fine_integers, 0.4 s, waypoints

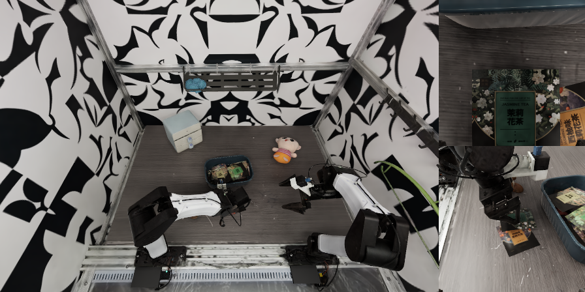R 183 -189 185, 7 91 -40, 100 -8 0, 87. L 205 51 45, 43 1 -90, 8 -100 3, 86. Camera -124 71 883, 63 -1 -78, -1 -100 0
18347,-18852,18459,-15783,-14536,-10294,8656,20456,5120,4526,30528,1370,6948,8646

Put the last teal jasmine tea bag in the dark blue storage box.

18332,-18852,18466,-15799,-14519,-10274,8776,21028,4970,4053,30607,1463,7473,8780
